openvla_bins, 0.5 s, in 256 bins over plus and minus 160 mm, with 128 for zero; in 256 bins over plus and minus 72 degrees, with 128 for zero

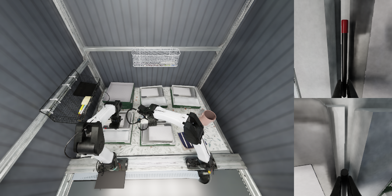R 52 202 772, 15 46 88, -4 -88 47, 8. L -249 238 737, -16 77 62, -1 -63 78, 6. Camera 798, -1 -63 -78

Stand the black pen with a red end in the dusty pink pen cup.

195 94 88 144 134 159 0 157 87 106 154 155 147 0
